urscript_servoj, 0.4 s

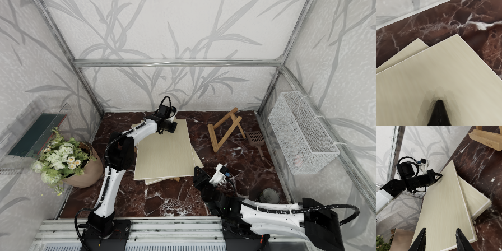R joints 70 53 13 20 50 77, 209 -103 169, 92 32 -23, -4 -51 -86, 36. L joints -25 139 114 -28 0 0, 556 47 64, 55 -26 -80, -42 -91 0, 0. Camera -119 -57 880, 64 0 -77, 0 -100 0
servoj([1.2257, 0.9301, 0.2354, 0.3422, 0.8651, 1.3524]) # right
rq_move(157) # right
servoj([-0.4306, 2.4215, 1.9905, -0.4845, 0.0050, 0.0010]) # left
rq_move(255) # left

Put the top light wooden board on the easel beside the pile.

servoj([1.4716, 1.0923, 0.2204, 0.3615, 1.1302, 1.7667]) # right
rq_move(158) # right
servoj([-0.4309, 2.4366, 2.0219, -0.5340, 0.0022, 0.0011]) # left
rq_move(254) # left
